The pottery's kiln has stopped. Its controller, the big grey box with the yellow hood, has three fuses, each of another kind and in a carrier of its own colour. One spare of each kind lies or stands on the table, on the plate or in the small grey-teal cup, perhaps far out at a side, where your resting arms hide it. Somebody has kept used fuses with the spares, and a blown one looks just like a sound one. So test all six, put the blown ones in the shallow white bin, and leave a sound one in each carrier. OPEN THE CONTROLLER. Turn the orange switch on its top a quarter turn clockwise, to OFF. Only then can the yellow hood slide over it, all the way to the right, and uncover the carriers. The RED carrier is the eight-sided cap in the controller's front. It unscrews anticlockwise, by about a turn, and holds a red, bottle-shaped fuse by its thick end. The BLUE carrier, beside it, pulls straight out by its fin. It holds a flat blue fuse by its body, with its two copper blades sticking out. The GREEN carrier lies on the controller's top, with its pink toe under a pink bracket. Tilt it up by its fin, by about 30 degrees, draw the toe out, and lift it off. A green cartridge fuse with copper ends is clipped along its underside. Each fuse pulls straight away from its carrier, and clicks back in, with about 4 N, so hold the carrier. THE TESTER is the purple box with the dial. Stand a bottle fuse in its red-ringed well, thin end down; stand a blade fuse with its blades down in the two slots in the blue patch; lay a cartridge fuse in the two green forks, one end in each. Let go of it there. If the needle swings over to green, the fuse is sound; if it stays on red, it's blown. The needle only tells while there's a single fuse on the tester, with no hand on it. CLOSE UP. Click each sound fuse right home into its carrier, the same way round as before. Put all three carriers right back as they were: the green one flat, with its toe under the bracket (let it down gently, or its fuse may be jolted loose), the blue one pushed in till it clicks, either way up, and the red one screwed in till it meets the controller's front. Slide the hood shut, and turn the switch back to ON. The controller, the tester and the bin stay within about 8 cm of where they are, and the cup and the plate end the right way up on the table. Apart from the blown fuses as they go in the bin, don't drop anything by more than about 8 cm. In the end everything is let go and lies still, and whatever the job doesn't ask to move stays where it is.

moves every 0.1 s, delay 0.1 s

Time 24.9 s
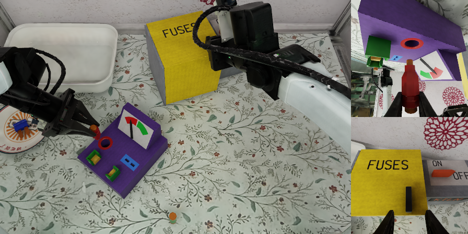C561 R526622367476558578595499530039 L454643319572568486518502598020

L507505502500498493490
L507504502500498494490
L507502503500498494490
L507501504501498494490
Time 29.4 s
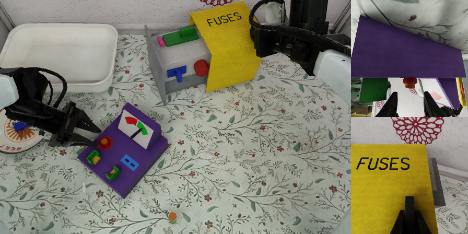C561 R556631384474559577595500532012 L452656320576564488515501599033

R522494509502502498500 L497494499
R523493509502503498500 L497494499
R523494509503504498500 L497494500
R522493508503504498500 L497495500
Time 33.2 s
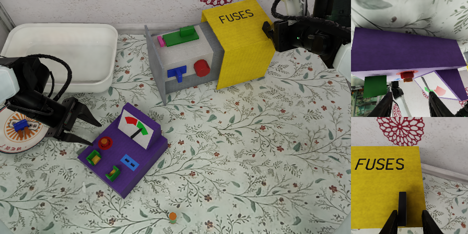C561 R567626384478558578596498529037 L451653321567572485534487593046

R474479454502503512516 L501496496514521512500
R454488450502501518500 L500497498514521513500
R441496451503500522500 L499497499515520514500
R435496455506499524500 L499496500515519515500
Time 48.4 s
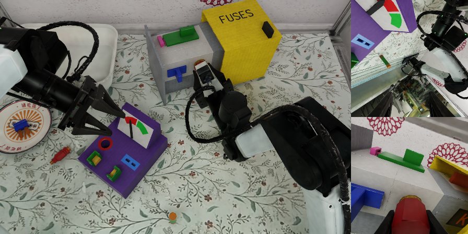C561 R520650371469499595586457527038 L470625312579557476561437548046

R502502501525503425490 L521494496481492491500
R502501501525503425490 L518497499484494493500
R503501502518503446490 L512499501490495494500
R503501502511502467490 L507499502495497495500
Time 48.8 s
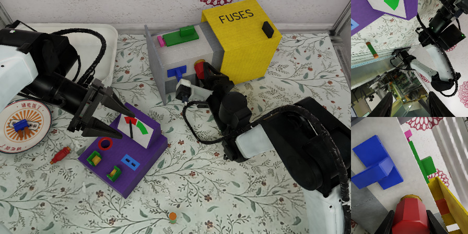C561 R519650370469499595535407510038 L475624311583548471554445564046

R503500499505501484490 L505498502499498495500
R504500496502501492490 L504498502500499496500
R507500489501501497490 L503499502501499496500
R509500482 L503499502501499496500
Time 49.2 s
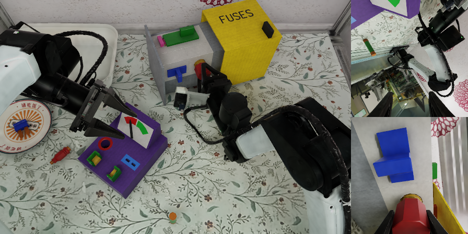C561 R520651369468499595515401504038 L476623311584547471552447567046

R511500475 L503499501501499496500
R512494471502501502490 L502499501
R512493473502502502490
R511489478503502503490
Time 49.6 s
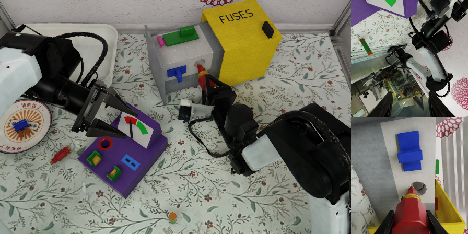C561 R522653361468503595512401507038 L477624311585544472550446567046

R503482478504499503490
R496477475504495503490
R489472470504491503490
R484471466503489503490
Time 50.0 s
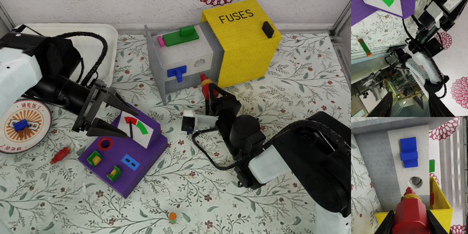C561 R523651352466503594511401507038 L477624312586543472550445567046

R483476467501488502490
R480482466499488501490
R479487466497487500490
R479490466496487499490
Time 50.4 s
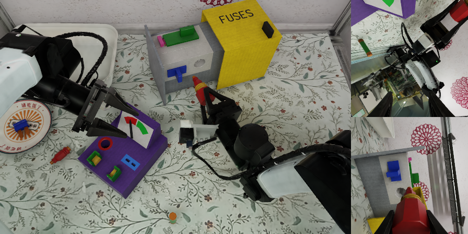C561 R518641341455499589512401505038 L477624312586543472550445567046

R478491466496487500490
R477491467496487500490
R477492467496487500490
R476493467495487501490
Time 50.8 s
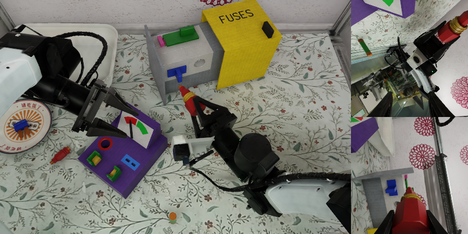C561 R510634330443499582511401506038 L477623311586543472550445567046

R475493467496487502490
R474495467495487502490
R475497468495487502490
R479497471496488503490
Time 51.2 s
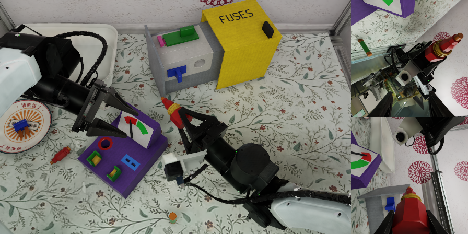C561 R502629319432498573511401508038 L477623311586543472550445567046

R482498476496489503490
R485500480496491503490
R489500486496494502490
R491499488497495503490
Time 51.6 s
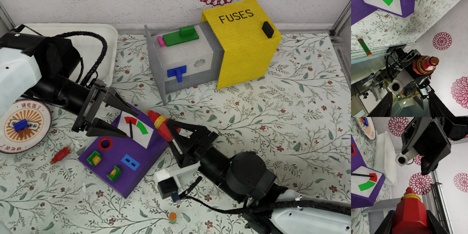C561 R496628312425497566512401509038 L477623311586543472550445567046

R492499490497495503490
R492499491497495503490
R493498491497496503490
R493497491498496503490
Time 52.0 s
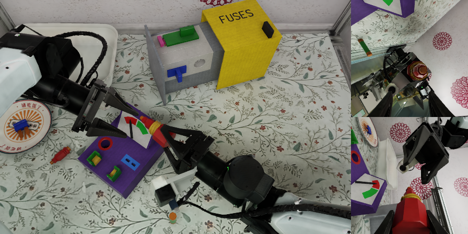C561 R493628309422497562511401510038 L477623311586543472550445567046

R494496492498496503490
R494496493498496503490
R495497495498497503490
R496498496498498503490
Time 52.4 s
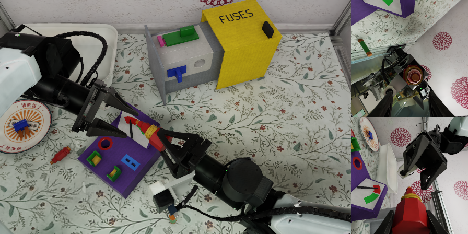C561 R492627306420497560512401510038 L477623311586543472550445567046

R498497498498498503490
R499497499498499503490
R499497500498499503490
R499498500498499503490
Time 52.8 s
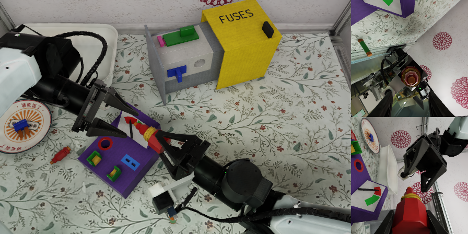C561 R491627305419497559511401511038 L477623311586543472550445567046

R499498500498499503490
R499497500
R500498501
hold
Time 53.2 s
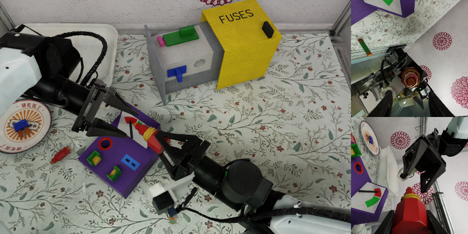C561 R491627305419496558513402512038 L477623311586543472550445567046

hold
hold
hold
R499502501
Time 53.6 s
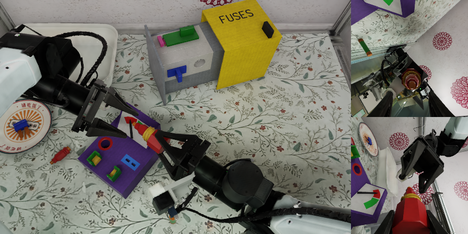C561 R491626305419495558515402513038 L477623311586543472550445567046

R499502501
R499502501 L504502499
L508504498499501500500
L514506497499502499500
L519507498500503498500
L519507499501503497489
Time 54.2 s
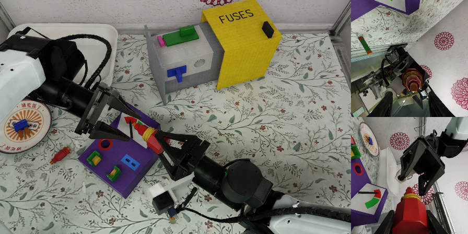C561 R491627305419496558514402513038 L479624310585543470551447568046

L518506501501502496489
L513504504501500496493
L509501505501499496500
L506499506501499496500
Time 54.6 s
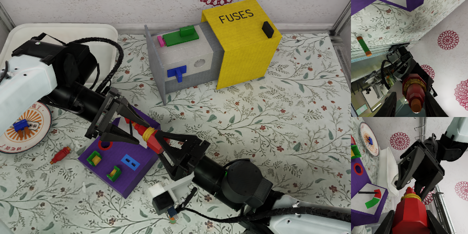C561 R491627305419496558514402513038 L483627308584544467553448567036

L505498505502500496500
L505497504502500496500
L505497504501500496500
L505498503501500497464
